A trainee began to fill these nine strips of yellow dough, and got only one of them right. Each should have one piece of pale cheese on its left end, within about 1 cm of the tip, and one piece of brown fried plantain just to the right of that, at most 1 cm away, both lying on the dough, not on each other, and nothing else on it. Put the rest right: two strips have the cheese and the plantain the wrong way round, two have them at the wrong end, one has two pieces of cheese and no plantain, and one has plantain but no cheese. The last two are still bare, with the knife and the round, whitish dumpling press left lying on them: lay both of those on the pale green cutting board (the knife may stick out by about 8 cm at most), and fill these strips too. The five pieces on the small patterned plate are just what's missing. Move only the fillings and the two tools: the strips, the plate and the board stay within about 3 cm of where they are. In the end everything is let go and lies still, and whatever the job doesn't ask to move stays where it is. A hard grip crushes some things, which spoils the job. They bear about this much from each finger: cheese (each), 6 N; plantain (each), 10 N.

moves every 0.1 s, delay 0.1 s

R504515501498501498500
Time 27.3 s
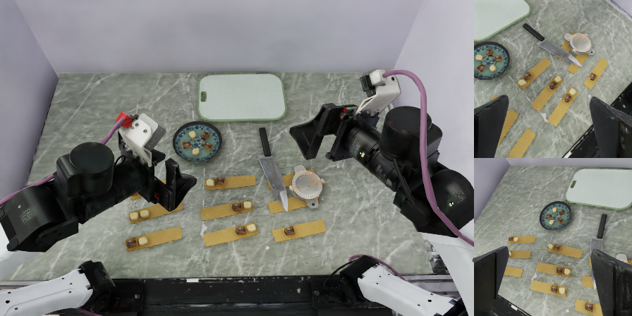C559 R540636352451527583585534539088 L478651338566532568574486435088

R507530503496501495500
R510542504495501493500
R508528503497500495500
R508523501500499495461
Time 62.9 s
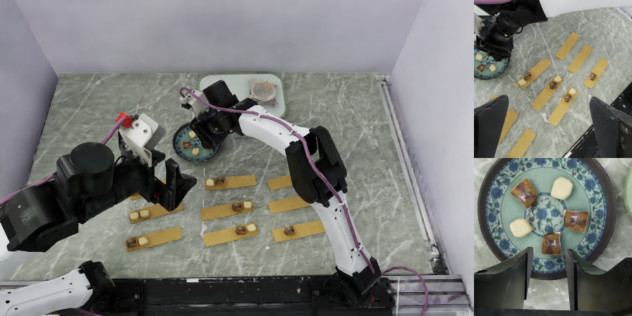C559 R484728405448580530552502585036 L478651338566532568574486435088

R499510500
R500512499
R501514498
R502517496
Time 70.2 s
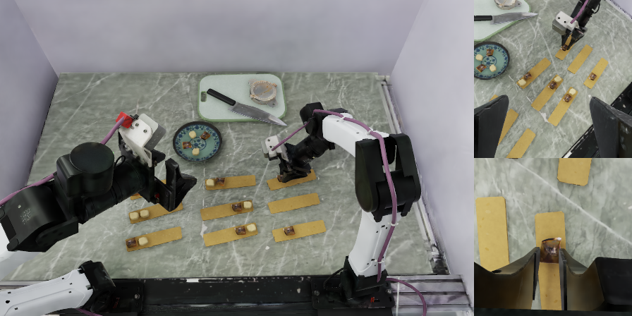C559 R539729374439578485479502598021 L478651338566532568574486435088

hold
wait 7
R503503503501499500500
R505505504
R505505504
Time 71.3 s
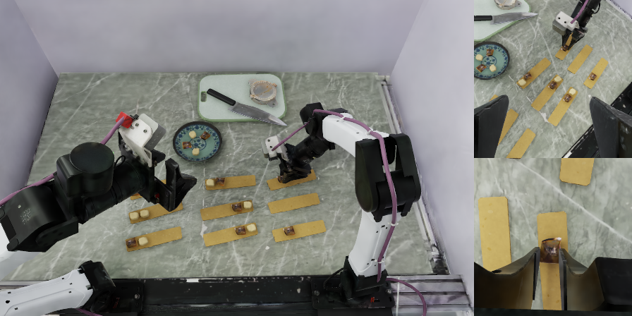C559 R539729374439578485479503598021 L478651338566532568574486435088

R504507503
R501507503
R500509502
R500512502
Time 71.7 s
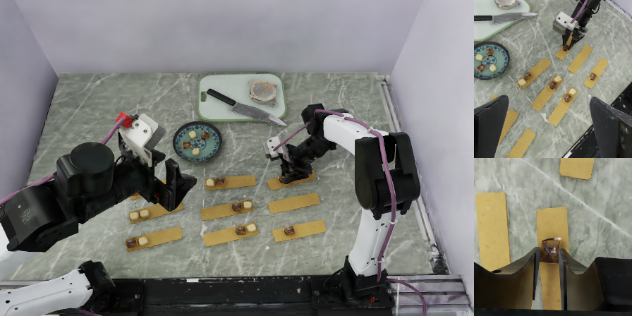C559 R540731374439578484480504598021 L478651338566532568574486435088

R500511502
R501510501
R501507501
R501506500
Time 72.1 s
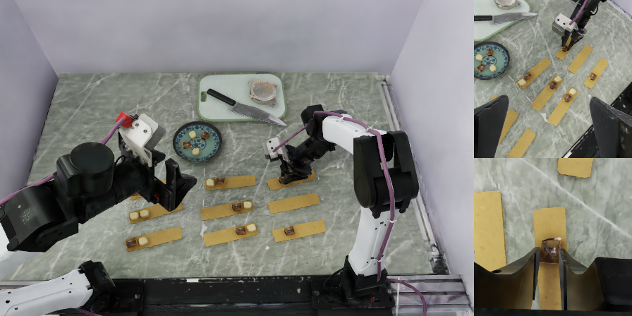C559 R540732375439578485480503598021 L478651338566532568574486435088

R501505500
R501505500
R501504499
R501503500
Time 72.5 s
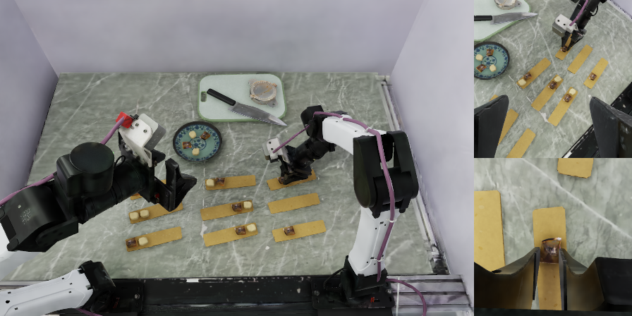C559 R540733375439578485479503598021 L478651338566532568574486435088

hold
hold
hold
hold
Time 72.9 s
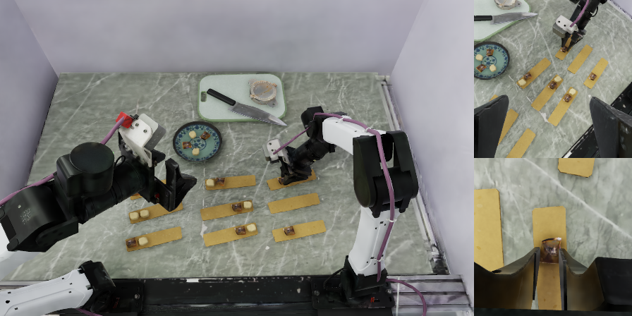C559 R540734375439578485478502598021 L478651338566532568574486435088

hold
R500500500500500500519
R500500500500500500519
R500500500500500500515
hold
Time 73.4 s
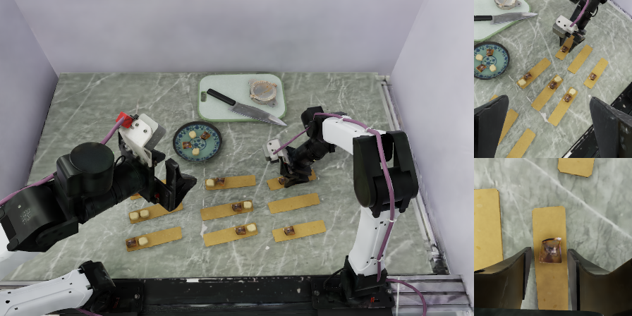C559 R540734375439578485478502598040 L478651338566532568574486435088

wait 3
R500494500
R500488500
R500476500
R500464500
R487456494502503493500
R475451485504505487500
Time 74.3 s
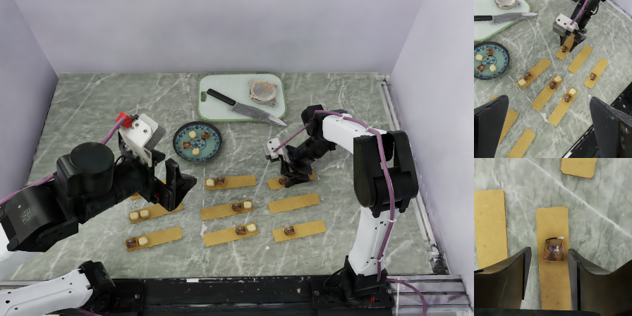C559 R540731374440578484478504598040 L478651338566532568574486435088

R466460475504508482500
R461471471504509481500
R469485475503512482500
R475497478502515481500
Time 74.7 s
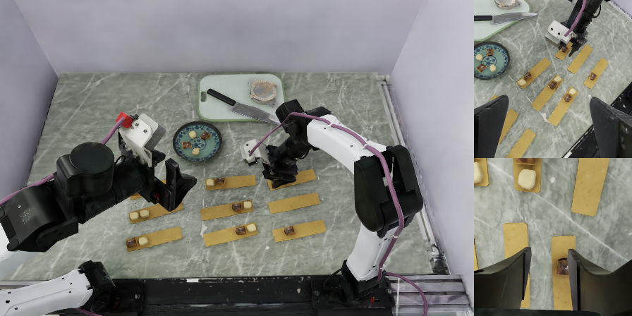C559 R526720365453587486478504597040 L478651338566532568574486435088

R475501481504516482500
R475501483505515483500
R482499491505512488500
R486503496505512490500
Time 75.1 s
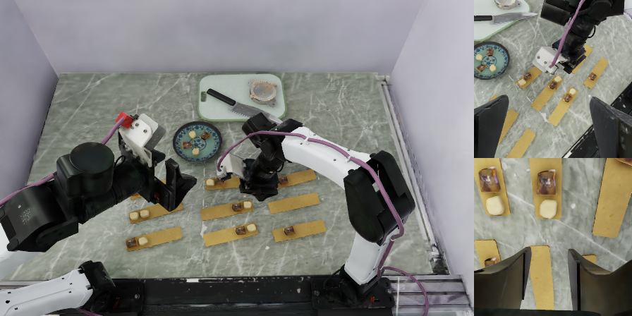C559 R519722357466593489485506599040 L478651338566532568574486435088

R489506501506511491500
R487508502506510492500
R484507500506507493500
R486503503506506496500
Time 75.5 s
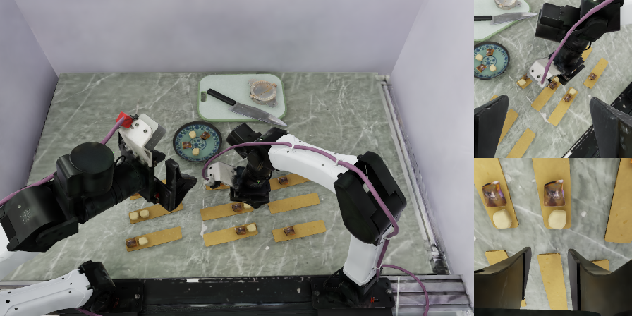C559 R517726354475597492492507599040 L478651338566532568574486435088

R490502507505506498500
R492501510506505500500
R493502509505504501500
R493504508505503501500
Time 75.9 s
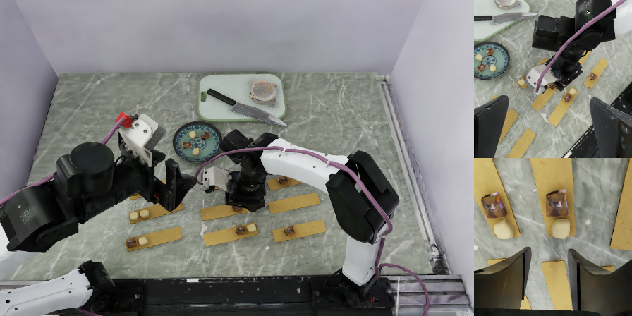C559 R515728354478597493495506600040 L478651338566532568574486435088

R495506506504502500500
R497507504503502500500
R497505503503502500500
R497502503503502500500
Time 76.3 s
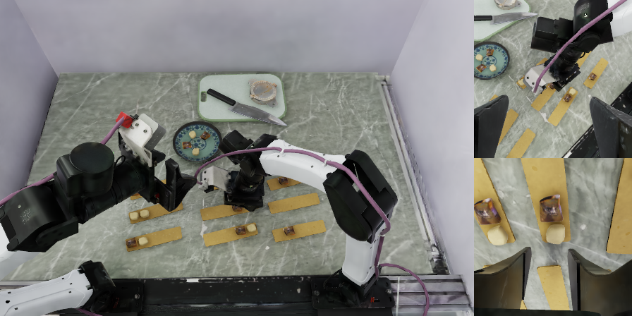C559 R515730354478597495496505600040 L478651338566532568574486435088

R496500504503502500500
R496499504503502500500
R497499503503502500500
R497499503503502500500
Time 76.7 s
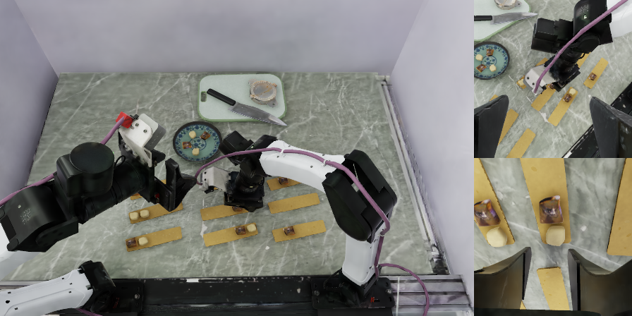C559 R515730355478597495496504600040 L478651338566532568574486435088

R497499503
R498499502
hold
hold
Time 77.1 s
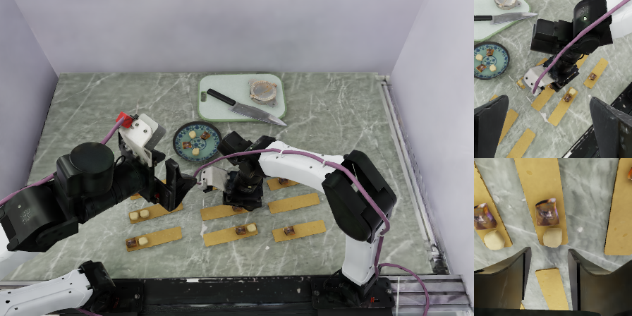C559 R514730355478597497498502600040 L478651338566532568574486435088

hold
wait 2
R499501499500496500500
R498503499500492500500
R498506499500493500500
